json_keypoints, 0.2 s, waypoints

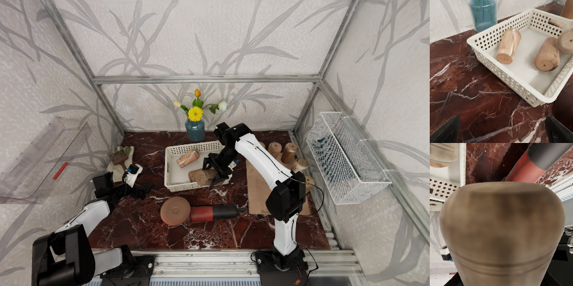R 264 -24 243, -30 60 -74, -87 -49 -5, 62. L 329 274 127, 68 -56 -47, -63 -78 1, 95. Camera -91 -45 878, 64 -1 -76, -4 -100 -1
{"right": {"points": [300.0, -96.2, 332.4, 299.7, -4.3, 245.0, 228.4, -44.7, 241.2]}, "left": {"points": [246.3, 340.2, 183.4, 292.6, 228.8, 127.2, 364.4, 318.2, 126.3]}}

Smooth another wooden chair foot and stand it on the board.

{"right": {"points": [286.5, -124.0, 364.8, 284.6, -40.2, 276.4, 248.1, -59.2, 269.1]}, "left": {"points": [246.2, 340.0, 183.4, 292.4, 228.6, 127.2, 364.3, 318.1, 126.3]}}
